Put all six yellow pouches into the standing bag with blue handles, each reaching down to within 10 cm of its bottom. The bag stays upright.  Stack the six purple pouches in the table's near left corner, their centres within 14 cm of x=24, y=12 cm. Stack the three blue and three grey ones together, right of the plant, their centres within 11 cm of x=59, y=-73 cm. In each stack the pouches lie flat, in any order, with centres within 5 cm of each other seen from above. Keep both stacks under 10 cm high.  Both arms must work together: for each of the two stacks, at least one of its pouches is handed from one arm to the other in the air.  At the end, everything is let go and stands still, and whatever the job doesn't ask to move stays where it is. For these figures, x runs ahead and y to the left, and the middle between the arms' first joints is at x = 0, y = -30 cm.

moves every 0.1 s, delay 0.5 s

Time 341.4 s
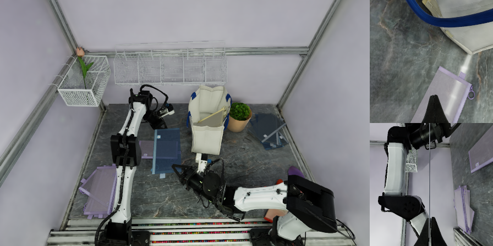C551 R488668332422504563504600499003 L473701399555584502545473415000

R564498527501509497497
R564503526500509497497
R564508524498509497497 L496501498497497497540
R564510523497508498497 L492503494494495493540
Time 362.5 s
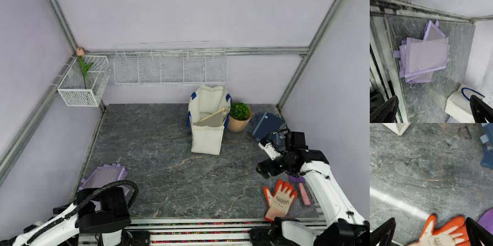C551 R586689339482591536590501544095 L400684290498568573500427568094

hold
hold
hold
hold
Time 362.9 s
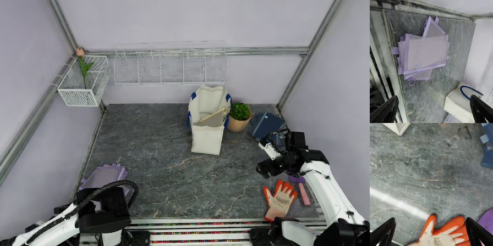C551 R586689339482591536590501544095 L401683290499568573499427568094

hold
hold
hold
hold
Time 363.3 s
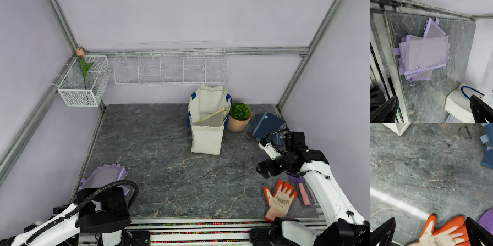C551 R586689339482591536590501544095 L401683289499569573500427569094

hold
hold
hold
hold
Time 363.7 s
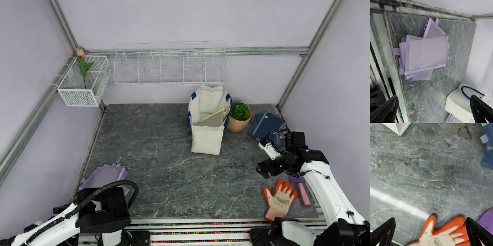C551 R586689339482591536590501544095 L401683289499569573500427569094

hold
hold
hold
hold
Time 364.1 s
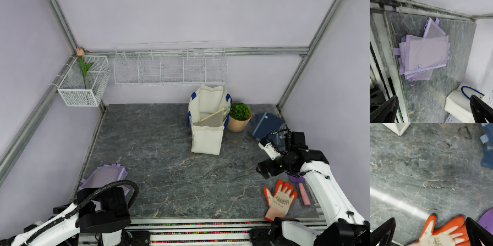C551 R586689339482591536590501544095 L401683289499569573499427569094

done
